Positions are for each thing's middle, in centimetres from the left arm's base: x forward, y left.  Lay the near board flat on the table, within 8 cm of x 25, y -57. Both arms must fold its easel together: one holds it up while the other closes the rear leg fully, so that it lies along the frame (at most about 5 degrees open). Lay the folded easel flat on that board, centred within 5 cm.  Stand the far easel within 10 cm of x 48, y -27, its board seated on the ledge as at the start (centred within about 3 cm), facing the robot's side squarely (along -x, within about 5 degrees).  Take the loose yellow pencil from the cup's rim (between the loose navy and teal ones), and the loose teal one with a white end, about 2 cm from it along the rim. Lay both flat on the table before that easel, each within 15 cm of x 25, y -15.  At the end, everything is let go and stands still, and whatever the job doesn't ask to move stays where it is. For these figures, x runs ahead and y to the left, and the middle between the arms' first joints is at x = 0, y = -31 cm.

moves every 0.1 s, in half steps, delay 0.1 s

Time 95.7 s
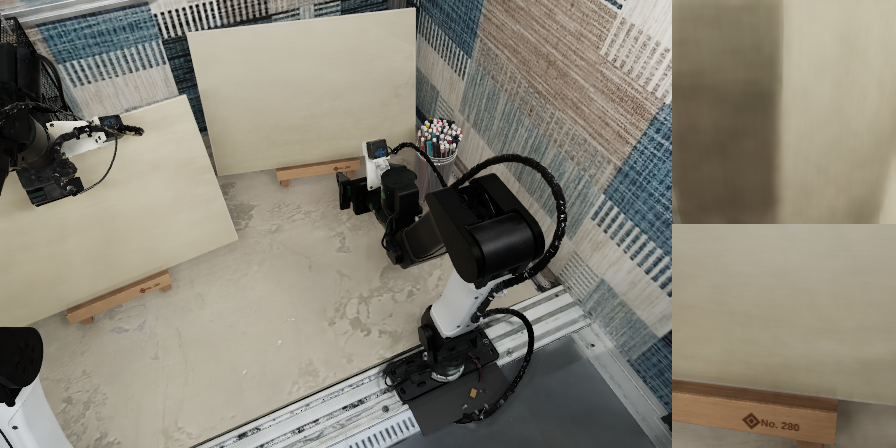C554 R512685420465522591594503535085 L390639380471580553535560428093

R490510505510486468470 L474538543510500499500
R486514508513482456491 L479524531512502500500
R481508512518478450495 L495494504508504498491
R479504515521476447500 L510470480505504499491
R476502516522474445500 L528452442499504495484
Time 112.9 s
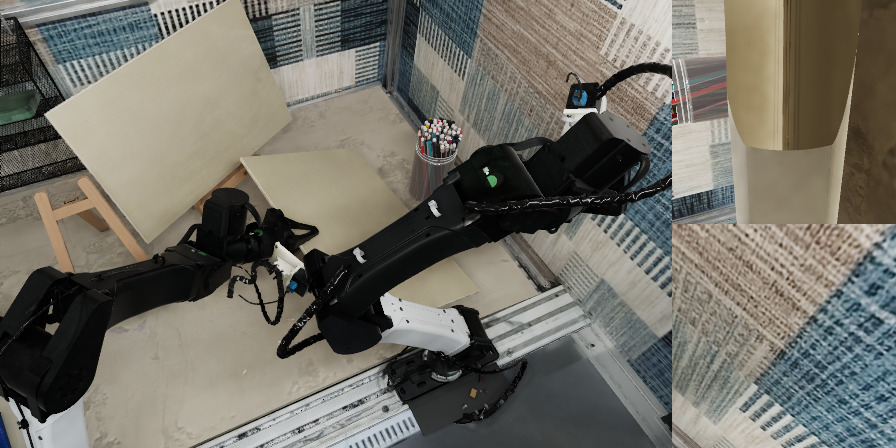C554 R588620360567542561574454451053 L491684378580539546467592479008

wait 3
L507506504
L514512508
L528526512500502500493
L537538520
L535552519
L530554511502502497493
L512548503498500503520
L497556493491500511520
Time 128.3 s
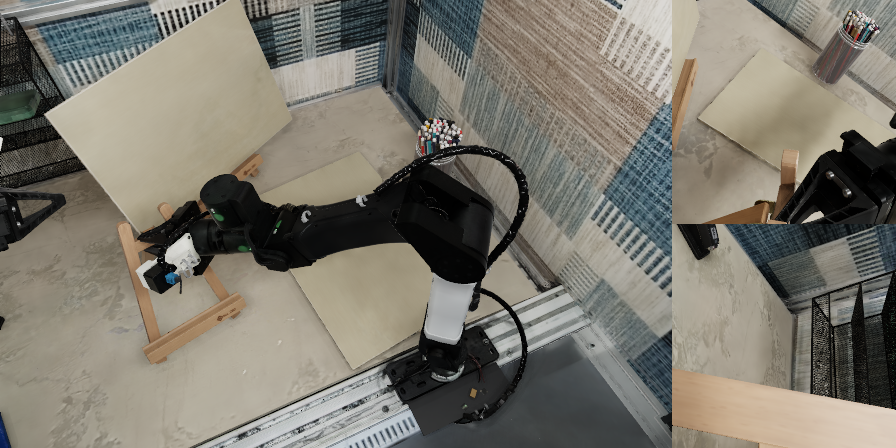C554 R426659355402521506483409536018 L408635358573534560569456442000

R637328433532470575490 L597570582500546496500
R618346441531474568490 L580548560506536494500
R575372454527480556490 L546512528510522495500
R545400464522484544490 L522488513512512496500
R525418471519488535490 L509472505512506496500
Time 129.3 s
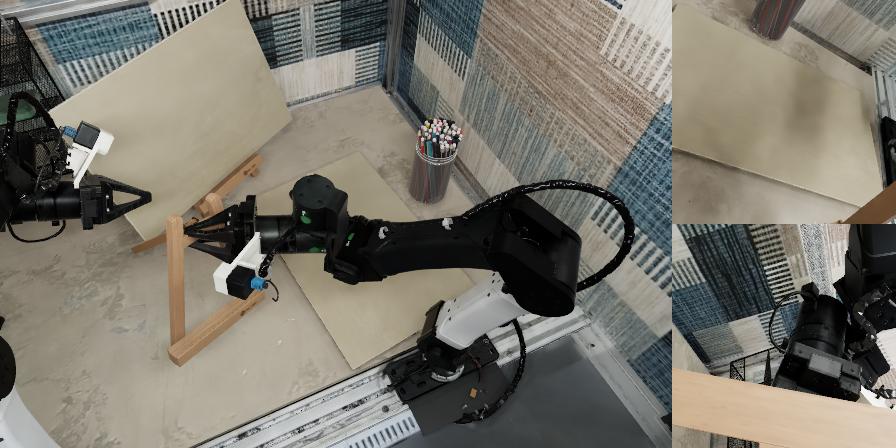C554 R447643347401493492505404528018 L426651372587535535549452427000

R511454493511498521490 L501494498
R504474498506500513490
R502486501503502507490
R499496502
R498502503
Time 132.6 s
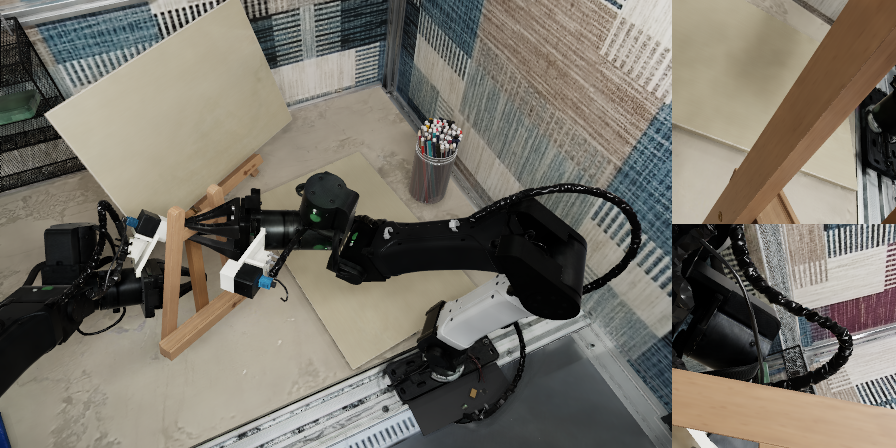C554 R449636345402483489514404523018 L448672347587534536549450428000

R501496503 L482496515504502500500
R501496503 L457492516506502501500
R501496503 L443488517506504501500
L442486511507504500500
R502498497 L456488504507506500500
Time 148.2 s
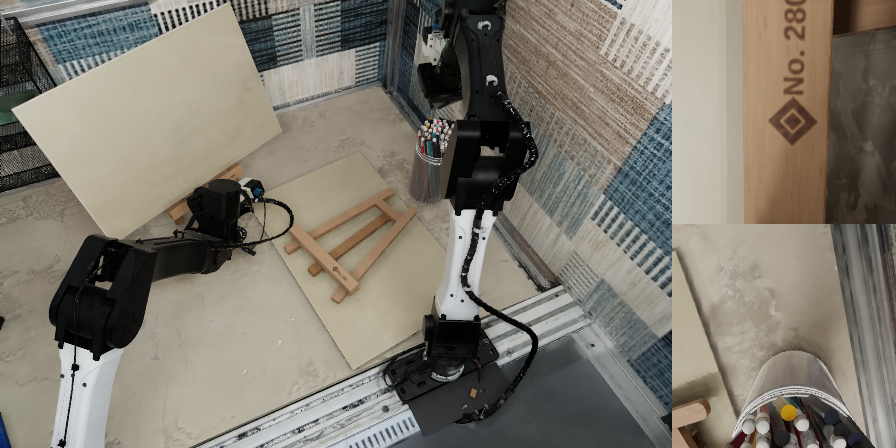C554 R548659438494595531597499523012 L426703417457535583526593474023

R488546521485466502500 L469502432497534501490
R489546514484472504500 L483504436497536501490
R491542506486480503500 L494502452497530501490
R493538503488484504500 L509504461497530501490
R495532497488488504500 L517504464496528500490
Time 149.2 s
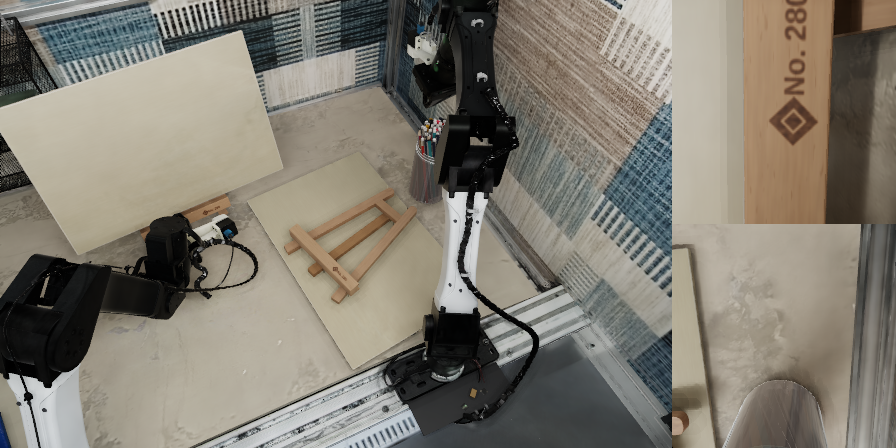C554 R546664446488596526590500544012 L419703399481536591519593467023

R497524493491496504500 L529506475496520500490
R497524493491498504500 L530506474496522500490
R496524495491498504500 L527506479496518500490
R498522496491498504500 L525506482496516500490
R499518497493498503500 L523504486496514500533
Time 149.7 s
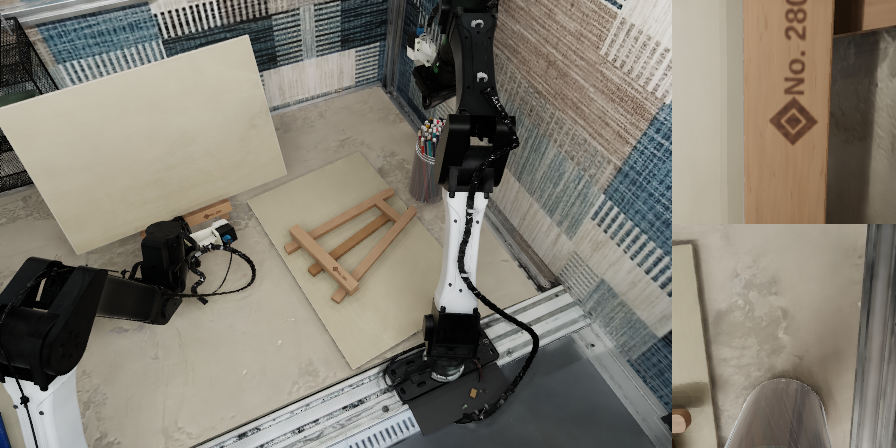C554 R546665446487596524589501545012 L419703397485536592518593467023

R499512497 L520502486496512500533
L519500488496512500522
L517494492498510499500
L517492492498510499500
L516490493500508500500
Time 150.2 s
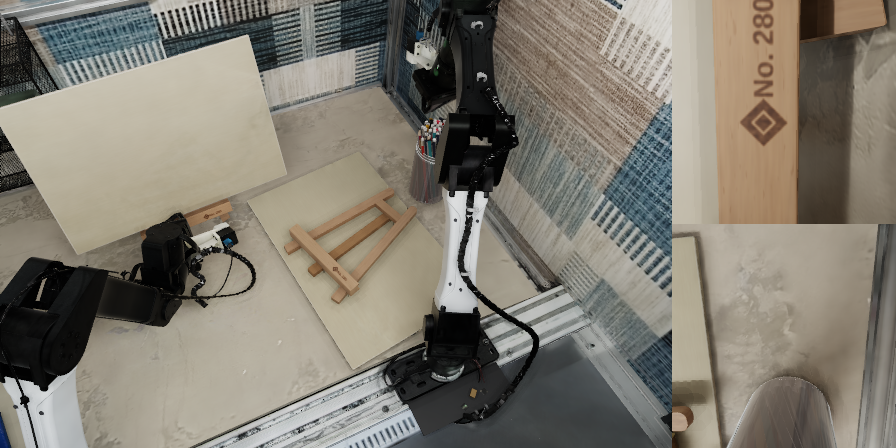C554 R546668446485597521589503546012 L420704396487538592517592464054

L516490493500508500500
L513488494500508500500
L511490497
L510494499
L505500499
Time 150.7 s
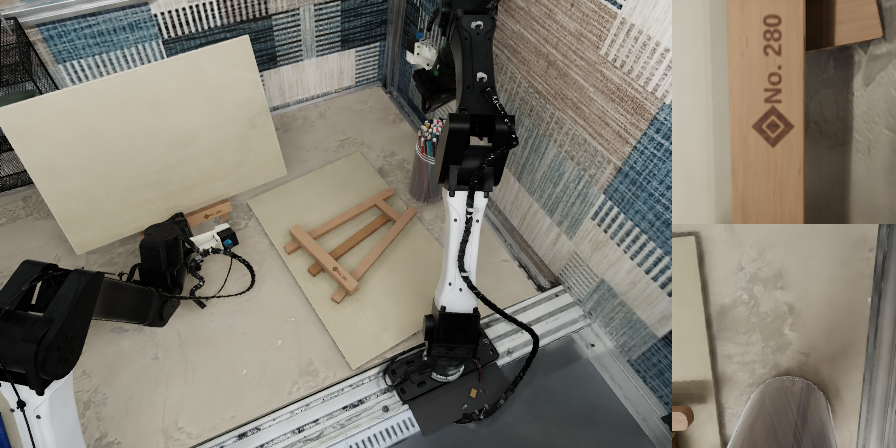C554 R546668446485597521589504546012 L421703396490538592517592464054

L503502499
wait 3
L498500503
L495500509
L493500512
L490500517
L491498518
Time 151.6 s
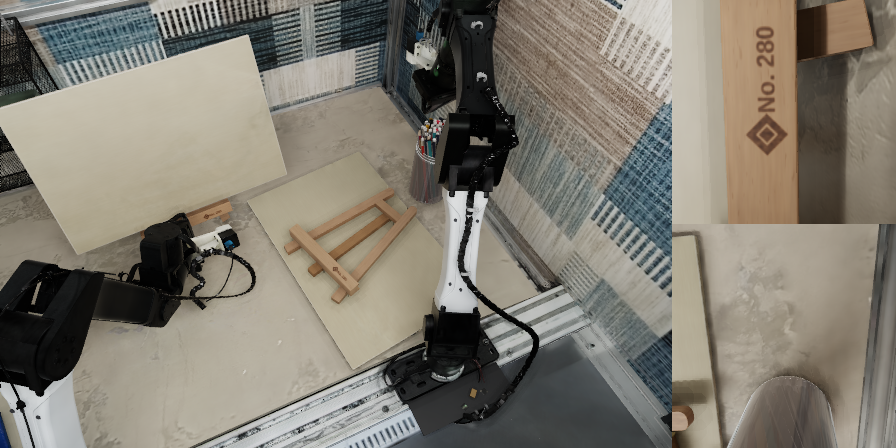C554 R546668445485597521589504546012 L422703395491539592516591463054

L494498517
L493498515503498499460
L492502514500498500460
L490502513500498500474
L492510509498498499488
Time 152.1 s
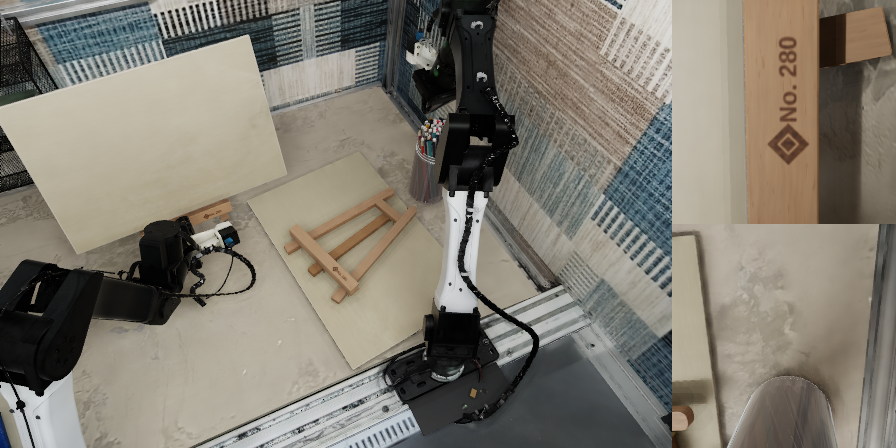C554 R546668445485597521589504546012 L423702396492538592516592464022

L493510508498498499488
L493510508498498499488
L493508503
L496508500
L497508498
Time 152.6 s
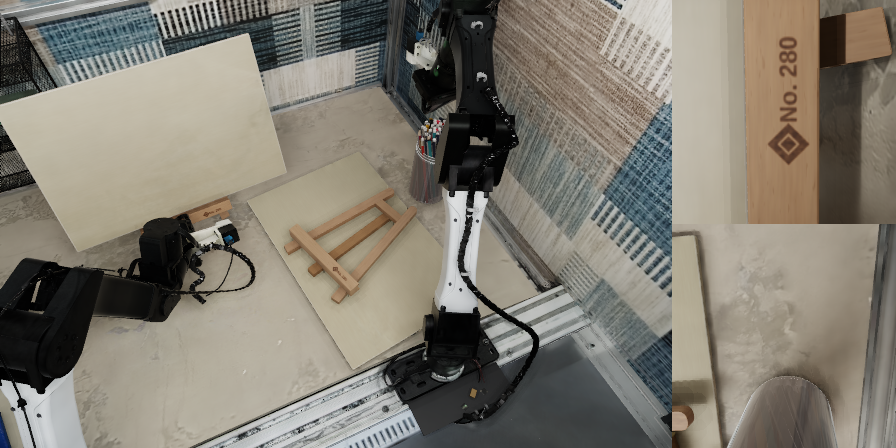C554 R546668445485597521589504546012 L422702398492538592516592464023

L497508498
L494508494
L494508491497502501490
L490508485497504501490
L488508481497506501490
L490508478499506502490
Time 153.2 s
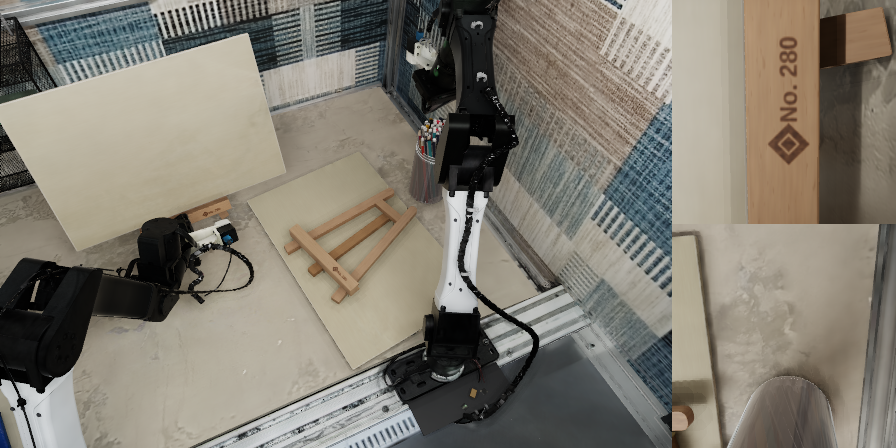C554 R546668445485597521589504546012 L422702398493537592516592464023

L489508475497506501490
L488508469496508502490
L487508471496506502490
L487508471495504504490
L487508471495504504490
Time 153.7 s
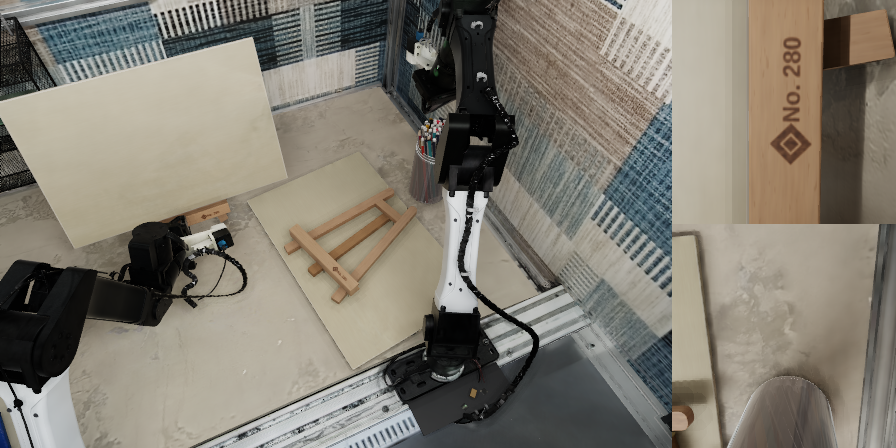C554 R546668445485597521589504546012 L421702397498536593515592465022

L489508472493502503490
L489508475493500503490
L490508478493498503490
L492508479493498503490
L490508478493498503490
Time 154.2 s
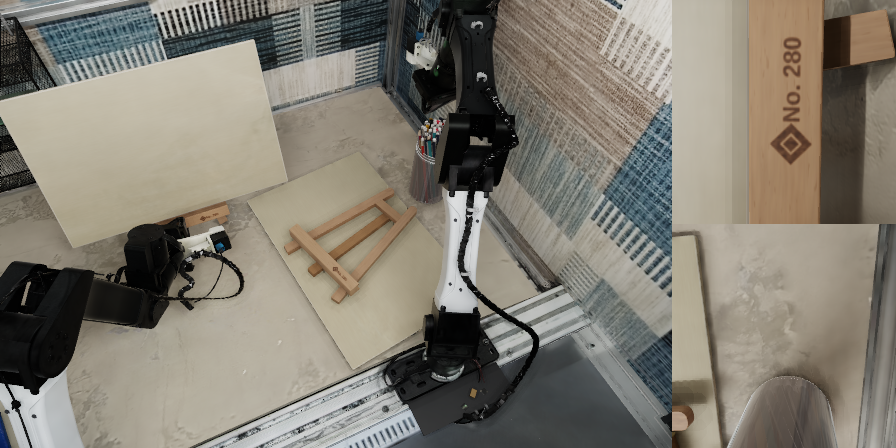C554 R546668445485597521589504546012 L421702396500536593514592464022

L490508478493498503490
L493508481493498503490
L496508488
L497508493
L499508495
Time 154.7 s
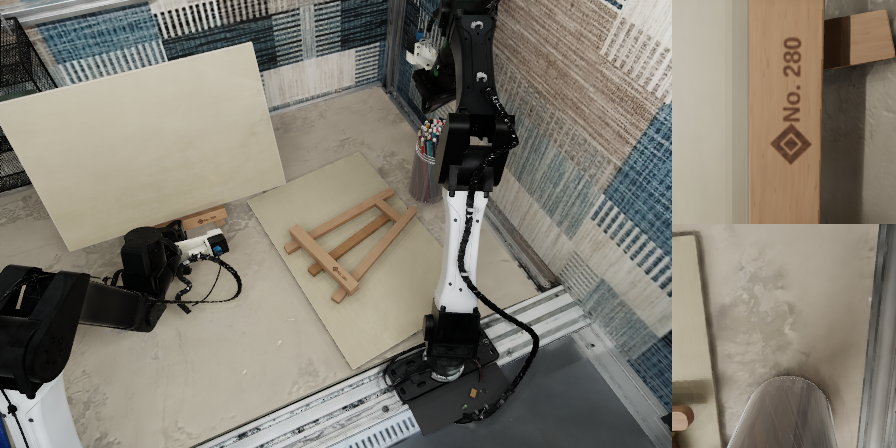C554 R546668445485597521589504546012 L420702394500537593514592464022

L499508495
L498508496
L498508496
L499508497
L499508497
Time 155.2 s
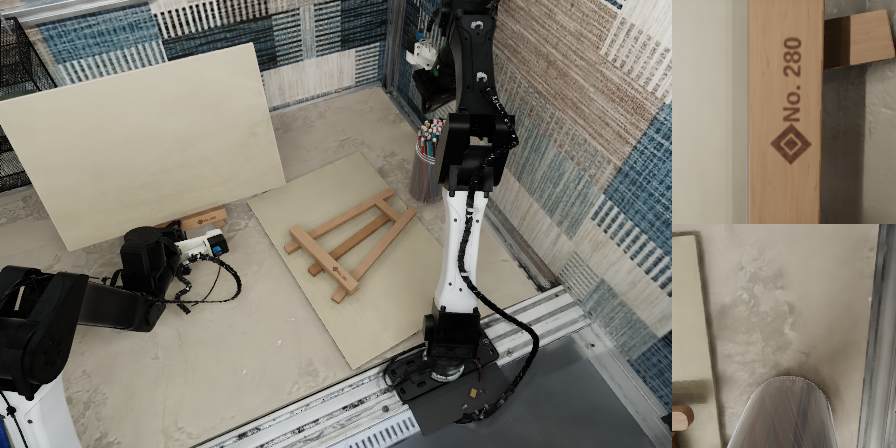C554 R546668445485597521589504546012 L420702394500537593514592463022

L499508497
L499508497
L499508497
L499508497
L499508497
L499508497
L498508499
L498508499
L499508497
L498508499
L499508497
L498506499
L497500501499500502533
L496494502500500500533
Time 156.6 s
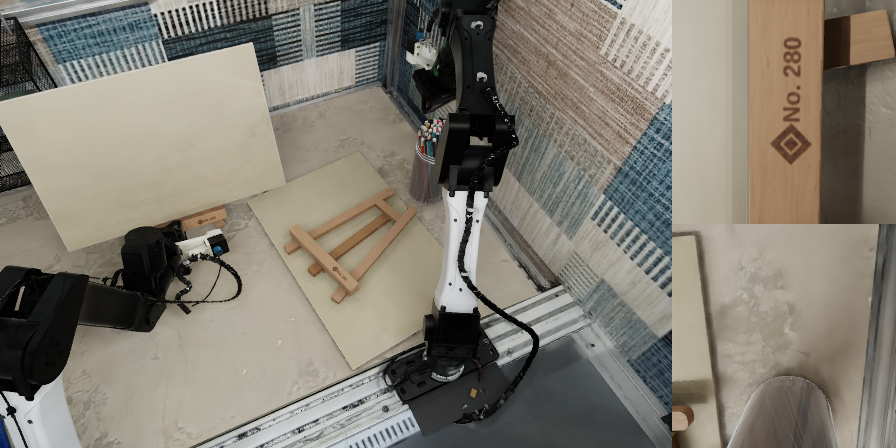C554 R546668445485597521589504546012 L420702394499537593514592463022

L500486507503502499522
L506466518513504494500
L506464518513504494500
L506464518513502494500
L506464518513502494500
L506464518513504494500
L506464518513504494500
L506466518513502494500
L507466516513502494500
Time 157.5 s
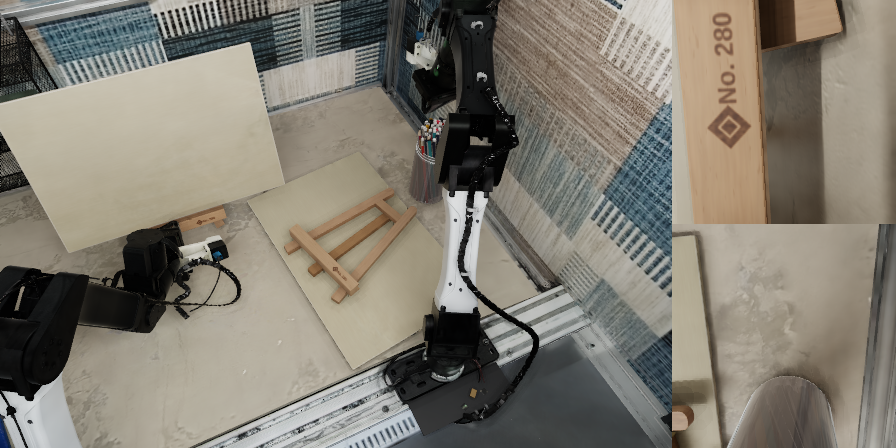C554 R546668445485597521589504546012 L418706392497543590512590457054

L508466517513502494500
L510466515513504494500
L510466515512504496500
L509470512512504496500
L508472510511502497500
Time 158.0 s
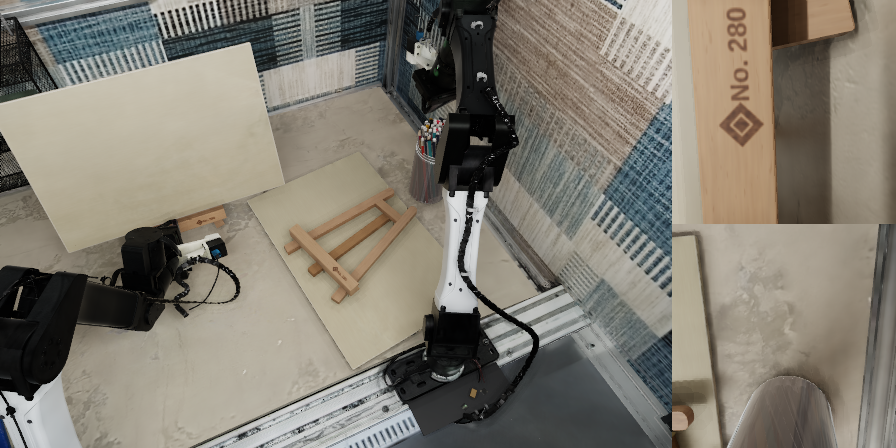C554 R546668445485597521589504546012 L418705392497543590513590458054

L506476509510502499500
L506482506507502500500
L505488503
L504496500
hold
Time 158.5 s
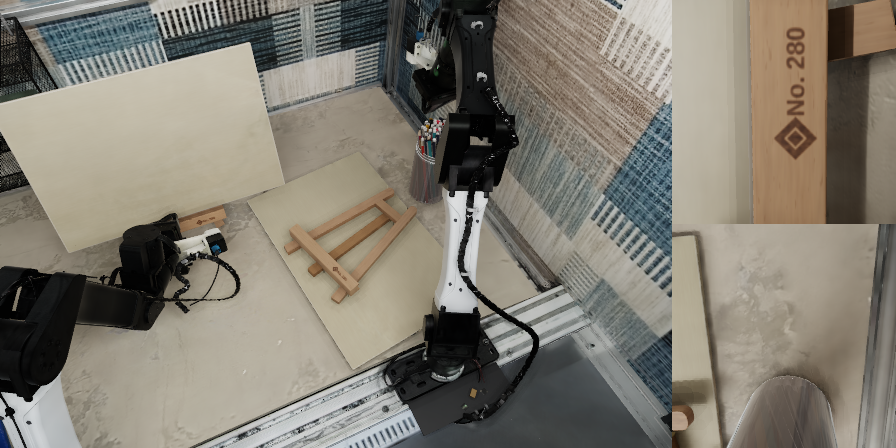C554 R546668445485597521589504546012 L419702394498538592514592462054

hold
L498504499
L498504499
L498504499
L501504498
L501504498
L504498486
L507494474
L513486452
L520486433
L548488452492500486500
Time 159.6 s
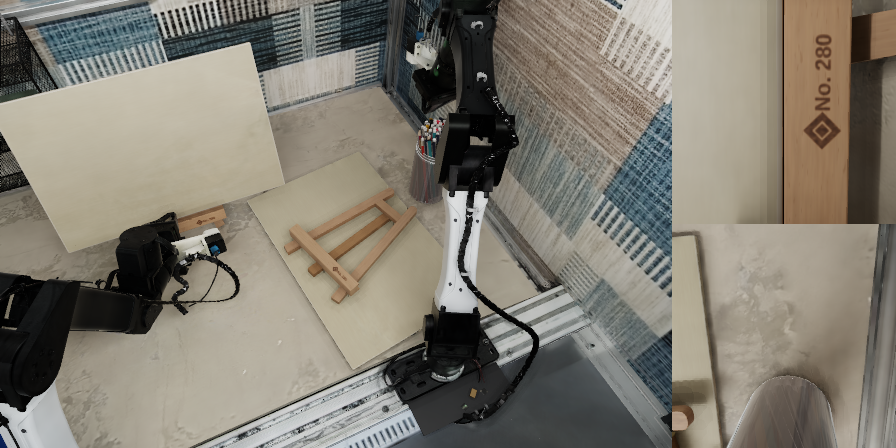C554 R546668445485597521589504546012 L419698392499536593514592464054

L572490478488500469500
L608494512481502446466
L633492532475502429466
L647486543472502420482
L654502542463506414500
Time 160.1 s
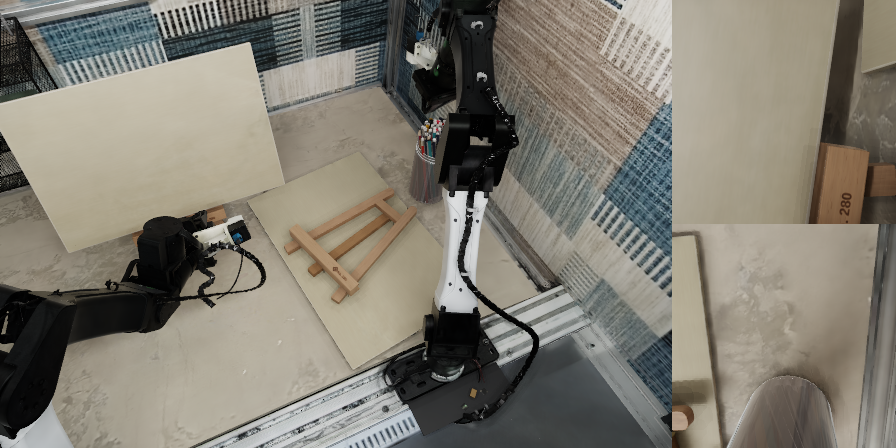C554 R546668445485597521589504546012 L440686392514534593534587464021

L656528536454508414500
L655540533450508416500
L658534533450508416500
L662526533451510414500
L663518536451510414500
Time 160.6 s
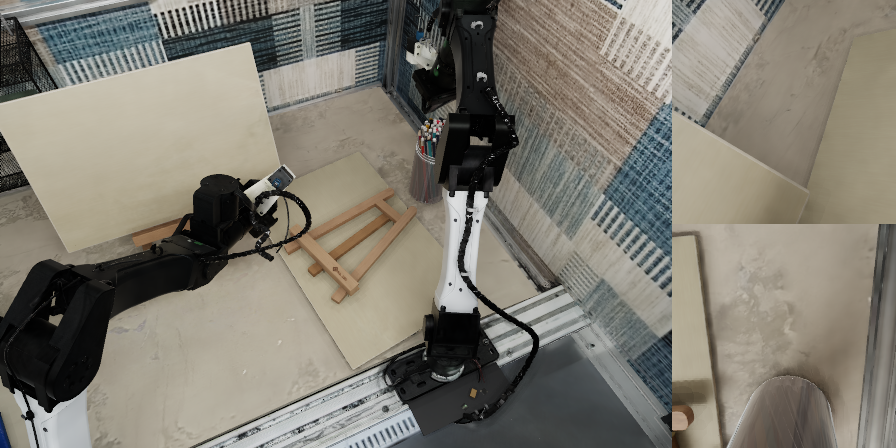C554 R546668445485597521589504546012 L472678403539532586569552450021

L662516538451510414500
L663516536451512414500
L663516536453512415500
L664518534453514415500
L662518533453514415500
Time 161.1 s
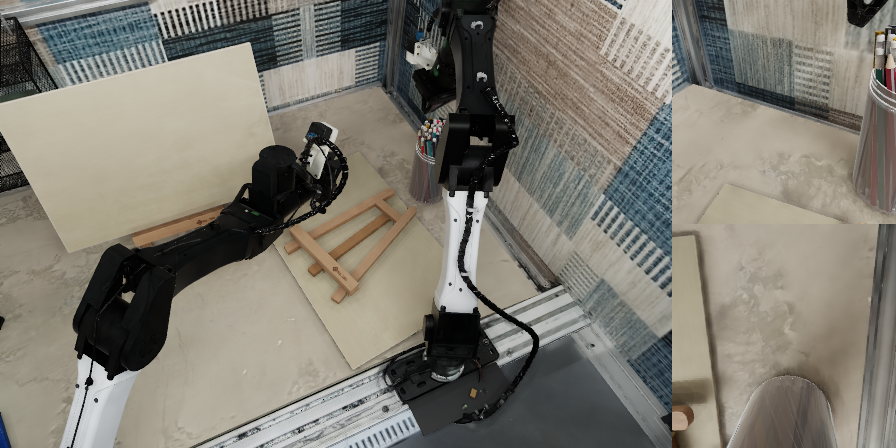C554 R546668445485597521589504546012 L505670414561517578579499439021

L632526522457512427500
L600538512462510444500
L555554505466506468500
L525558506474502484500
L506562506479500496500
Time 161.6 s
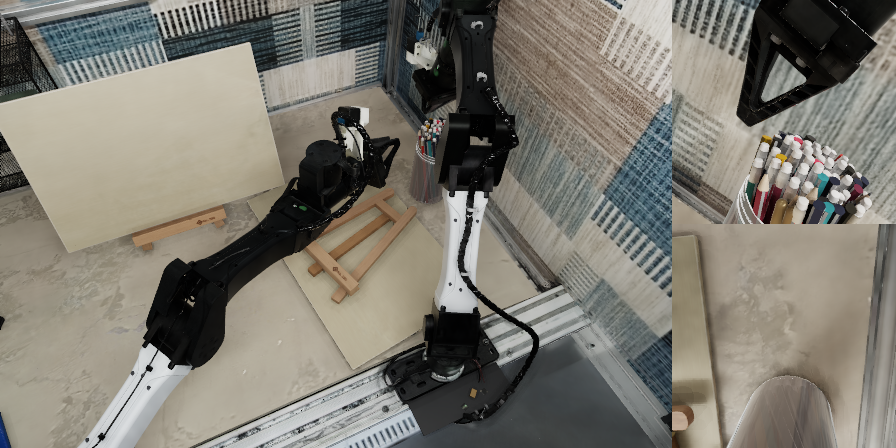C554 R546668445485597521589504546012 L528664417570499572565459436021

L504562505485500502500
L504562505488500504500
L504562505487500506500
L504558505490500505500
L502548504491500506500
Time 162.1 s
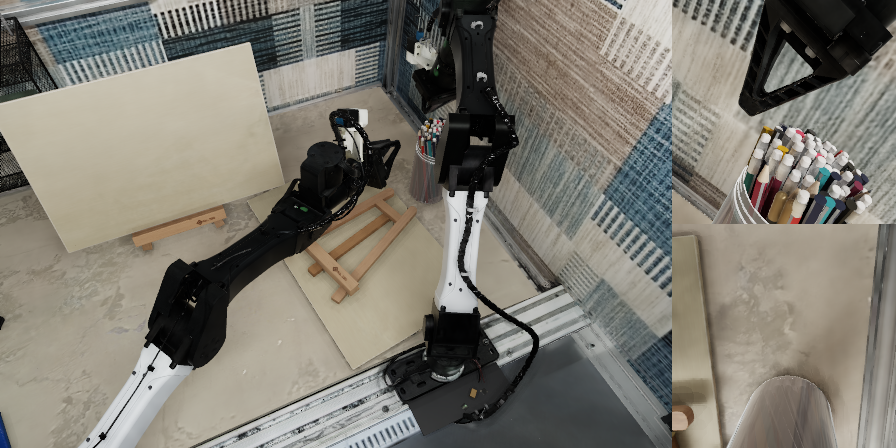C554 R546668445485597521589504546012 L528667418570501572564455438021

L501526503
hold
L500486500
L500482500
L500484500
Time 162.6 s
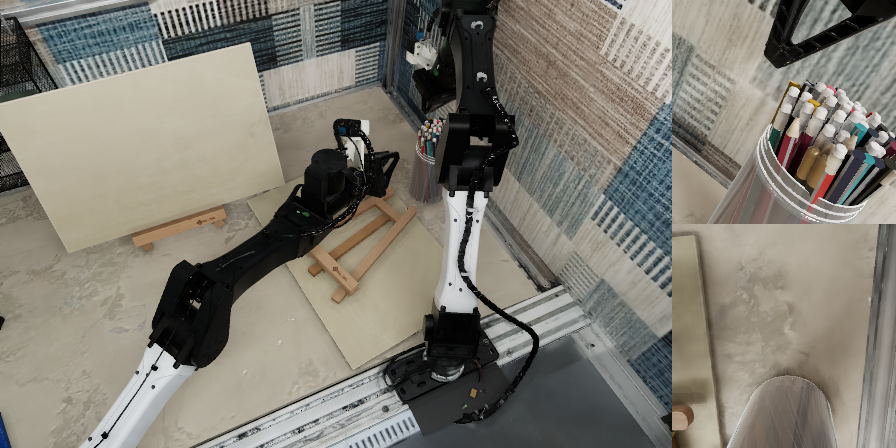C554 R546668445485597521589504546012 L528674418570506571565454440021

L500486500
L500490500
L500492500
L498492499
L498494499
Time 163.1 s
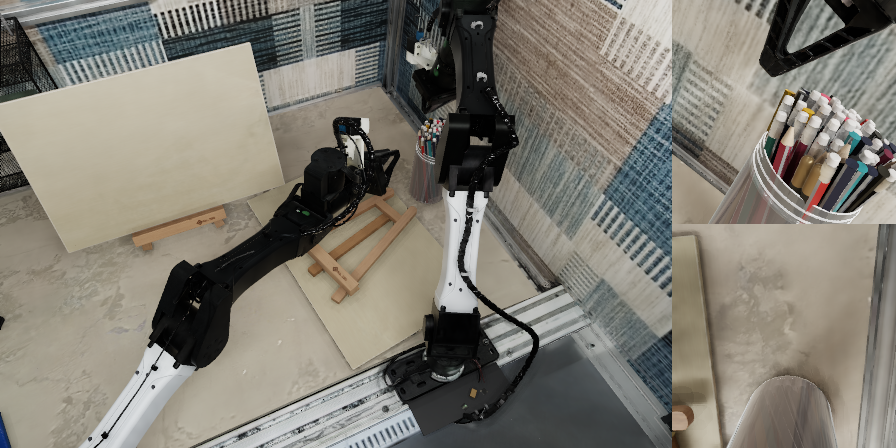C554 R546668445485597521589504546012 L528673418570505571565454440021

L500496500
L500496500
L500496500
L500496500
L500496500
L500496500
hold
R500504496500500504500 L498496499
R502506492499498509500
R502508489497498512500 L500496500
R501504494499496513500
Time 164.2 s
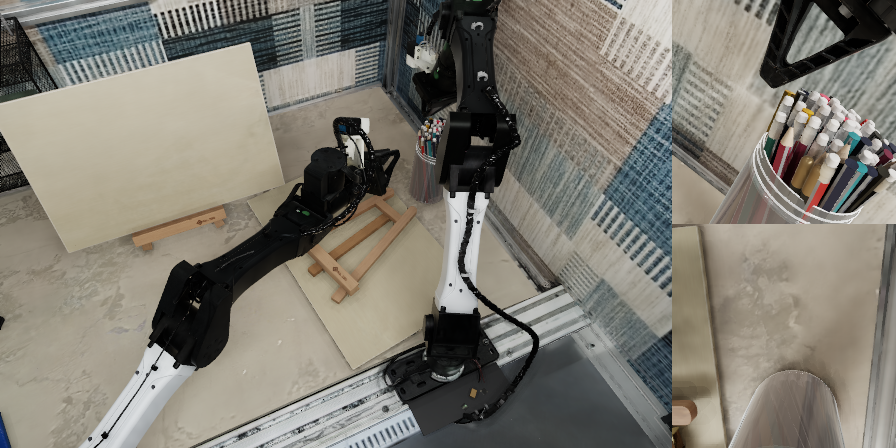C554 R546669444484597519589506545012 L528673418570505571565454440021

R499502495501496514500
R494504494499494509500
R496504495499494506500
R496500500
R496500500
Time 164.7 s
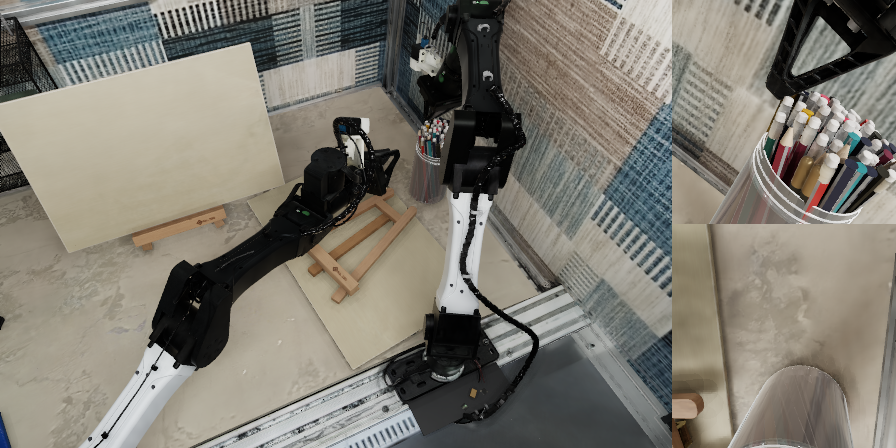C554 R547670443480596517588510546012 L528673418570505571565454440021

hold
hold
hold
hold
hold
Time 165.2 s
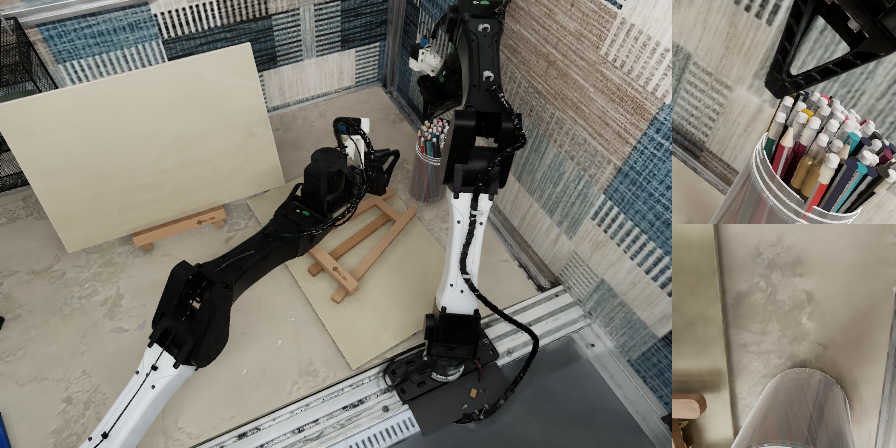C554 R546670443478596518588511547012 L528673418570505571565454440021

hold
hold
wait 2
R502502501501502498495
R502502501501502498495
hold
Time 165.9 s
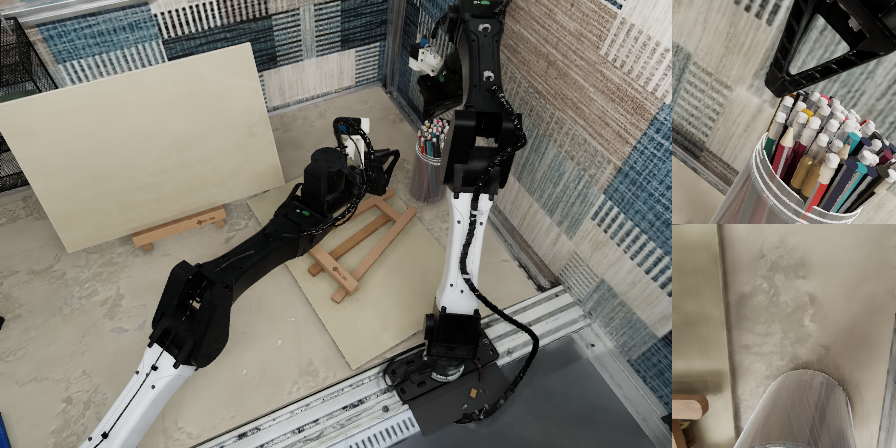C554 R546670443478596518587512547007 L528673418570505571565454440021

hold
hold
hold
hold
hold
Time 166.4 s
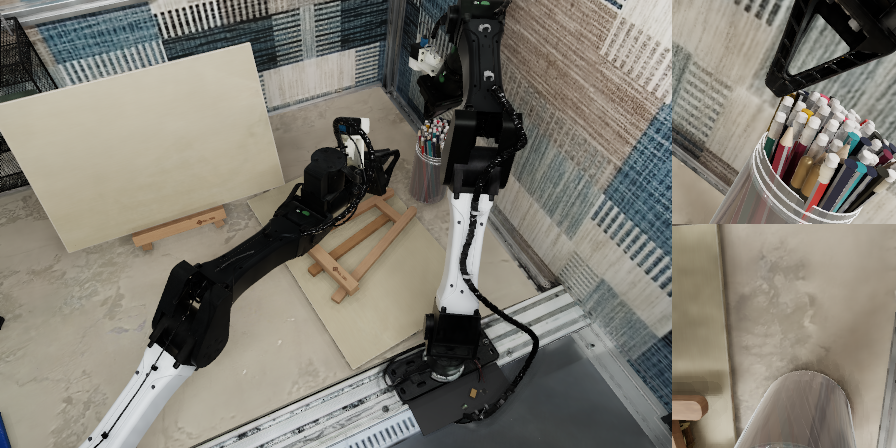C554 R546670443478596518587511548006 L528673418570505571565454440021

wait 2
R503496499
R502490501502500501500
R504474505506504501500
R505460510511510505500
R508450514515514507500
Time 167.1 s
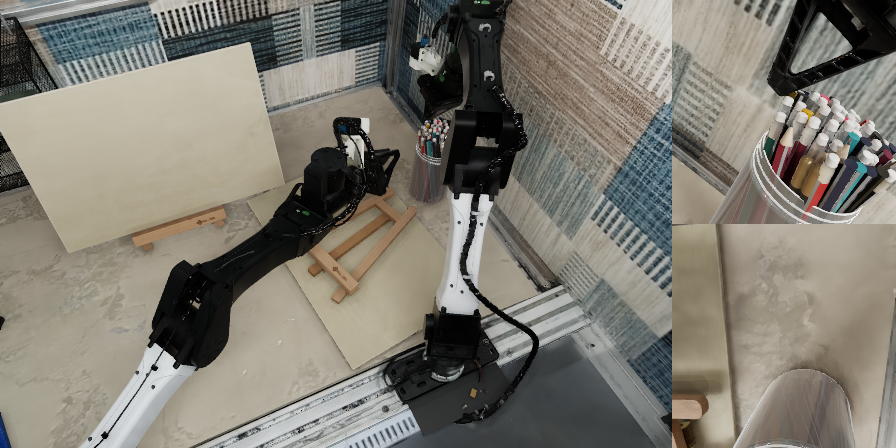C554 R546669442478596519588511547006 L528673418570505571565454440021

R508452514515514507500
R504462509511510505500
R499468506509506505500
R497474505509504505500
R497476505507502504500
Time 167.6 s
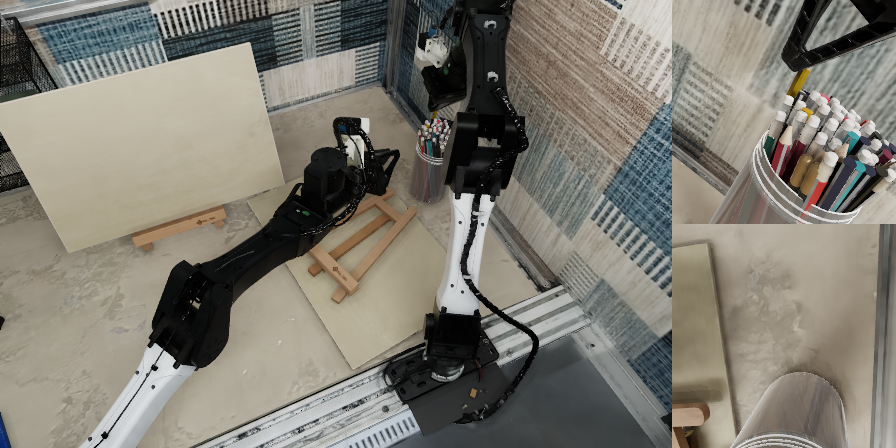C554 R548665444479595523591510541006 L528673418570505571565454440021

R497480505507500504500
R497480505508500502500
R497486505505500503500
R496488502
R498488503
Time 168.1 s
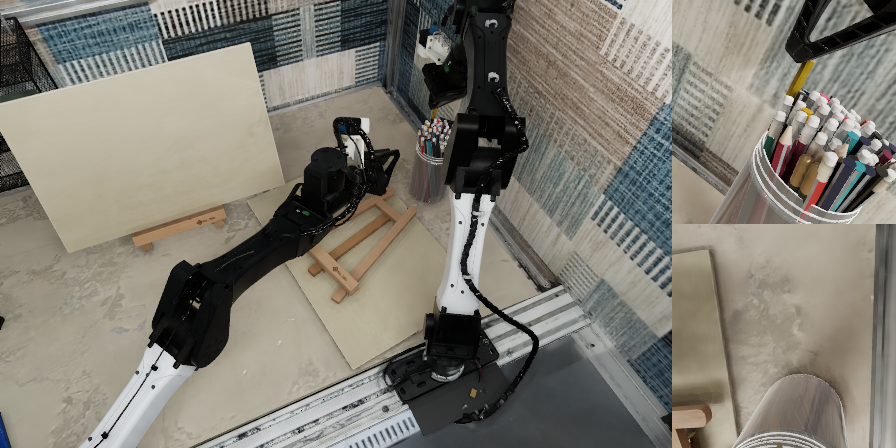C554 R548663444478594525591510540005 L528673418570505571565454440021

R497494501
R497498501
hold
hold
R501492503504504500500 L482496491498498503500
R502482504506508501500 L466492482494498506500
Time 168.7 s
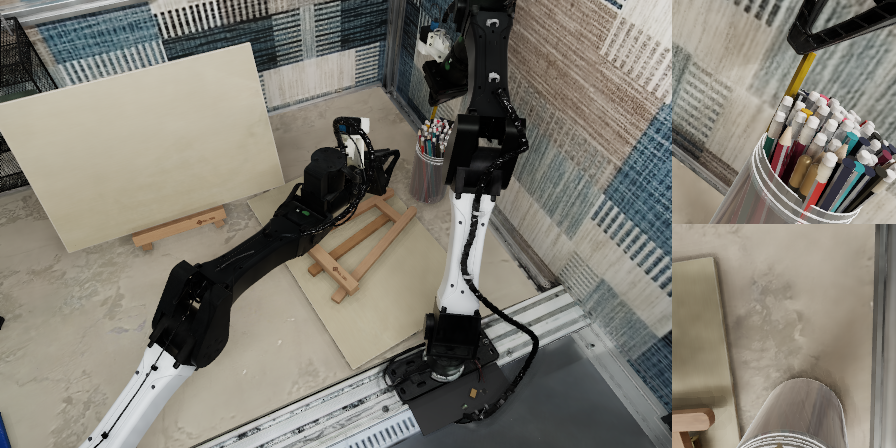C554 R548662444477594526591510540005 L528673418570505571565454440021

R505468508511514502500 L426488460490496513500
R507458511513520501500 L398464440491494515500
R510450515518522501500 L367450426492490516500
R513442517521524501500 L354440425498488515500
R515440518521522501500 L352452420498488515500
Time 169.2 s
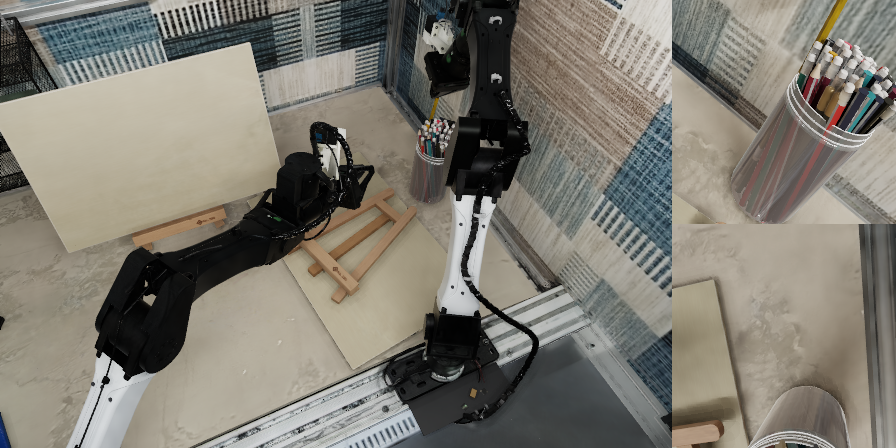C554 R548656445478592533594510533005 L512671406566520572572455446021

R518440520522522499500 L354476416495488516500
R519446519520522498500 L359498412492488516500
R518456516517520499500 L358510409491488518500
R519452519518518497500 L359514408491486518500
R521444520523518497500 L359516405490486517500
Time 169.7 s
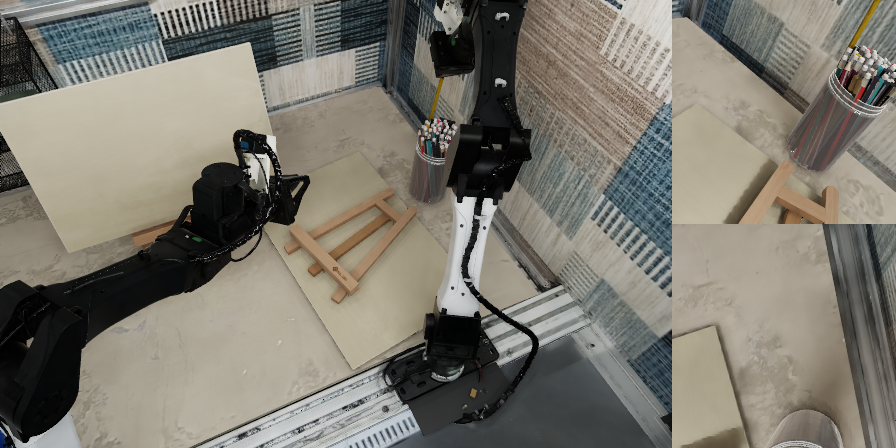C554 R549645447481586546597509523005 L483660388558524577579460453021

R520444521523516497500 L358518402490486517500
R520466521517516499500 L359526401489486519500
R520464524519514500500 L360532399489486519500
R519468526519512500500 L364538396487486518500
R519458526524510498500 L367544396485486517500
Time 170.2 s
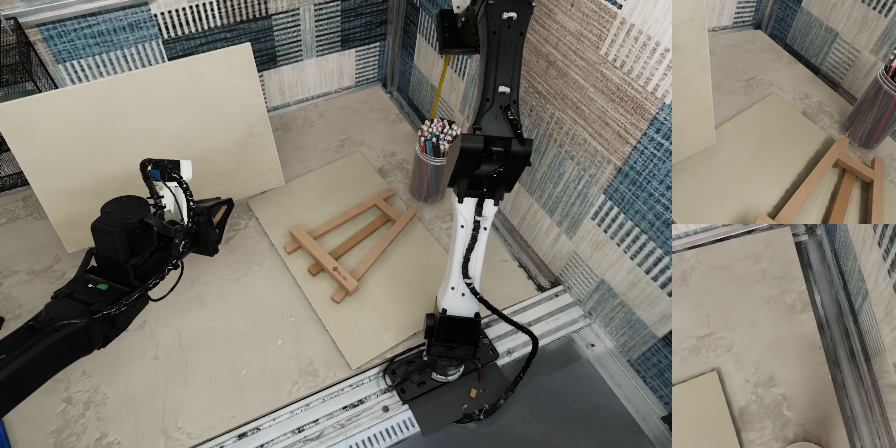C554 R550633448483579560598508517005 L453653370547525585587467462021

R519448523529508499500 L370548395485484517500
R518438525533506499500 L371552393484482514500
R517434529535506500500 L374556391484482514500
R514444532532504501500 L377560390483480513500
R511460532525504501500 L383562392484478511500
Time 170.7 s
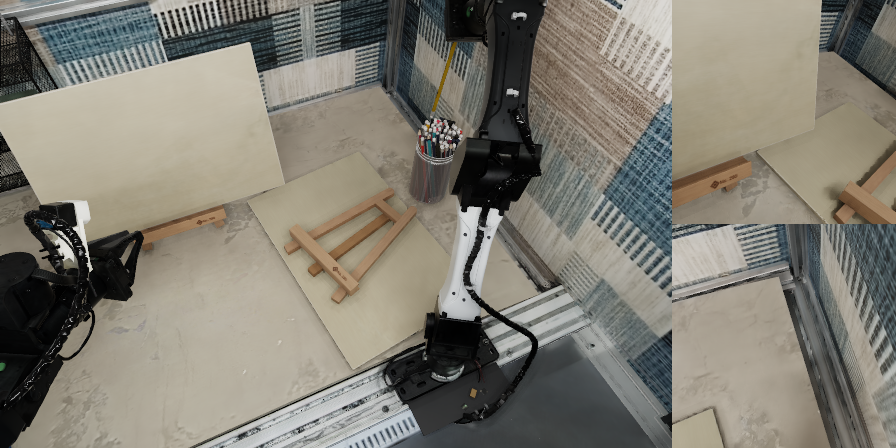C554 R553625449485570570599507515005 L425648352530523593593474476021

R508478529518502501500 L389564390482474510500
R508488526513502498500 L393568391483472508500
R507494519508502498500 L421564407484478504500
R507494516507502497500 L445568429482486499500
R507496516505502499500 L488566462482502491500
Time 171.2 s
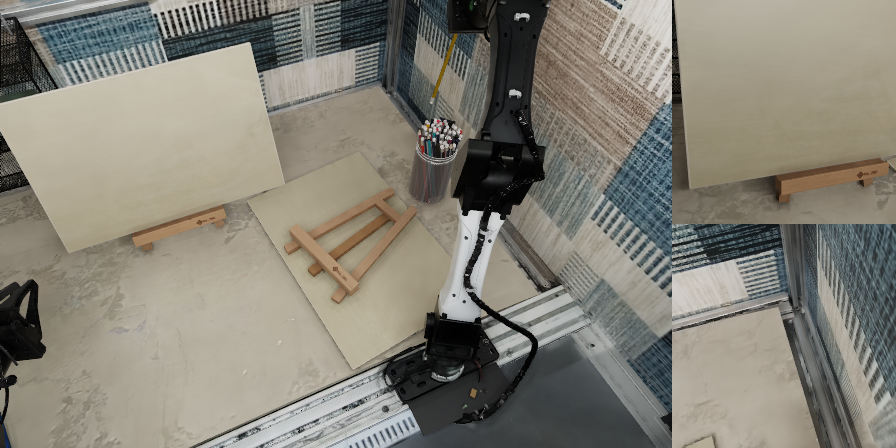C554 R553620451484563576599507515005 L394646328494518598599487508021

R506496513505502499500 L512560484484510488500
R506496513 L523554497487514487500
R505500510 L518548501487510487500
R506502506 L512546503488508488500
R504504505 L509544501488506488500
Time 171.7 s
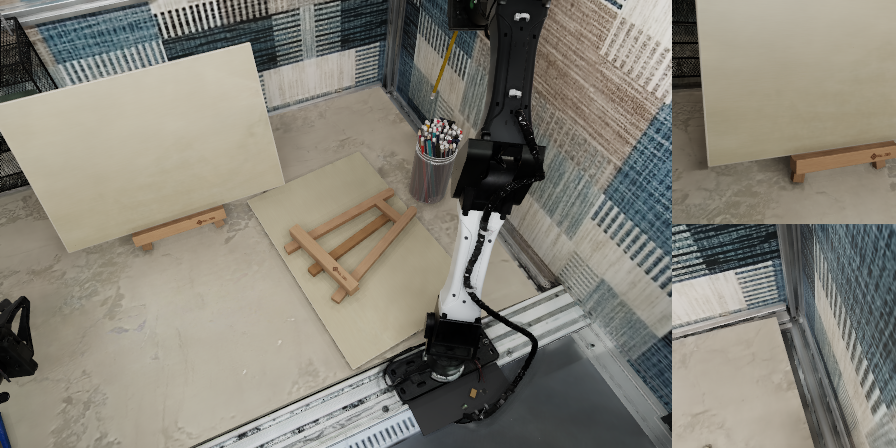C554 R553619452485561578599506515005 L392648324494520598599488509021

R503506502 L504538500490504489500
R502506501 L503522499492502493500
R502506501 L502510501
R502508501 L499504502
R502506501
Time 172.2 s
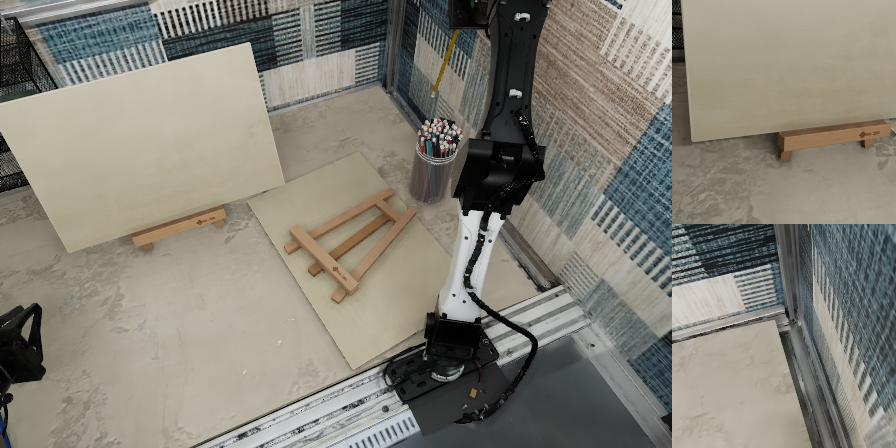C554 R554619453485561578599506514005 L394654324498525597598483506021

R502506501
hold
hold
hold
hold
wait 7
